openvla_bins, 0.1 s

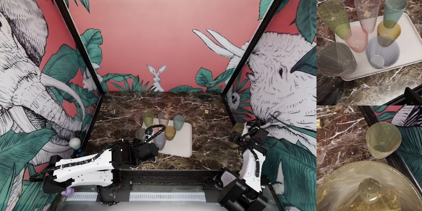R 503 200 796, 27 1 96, 90 34 -26, 80. L -52 216 699, 26 -4 96, 92 32 -24, 89. Camera 882, 1 -63 -77

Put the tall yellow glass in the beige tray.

118 123 125 128 123 122 206 128 128 128 128 128 128 255
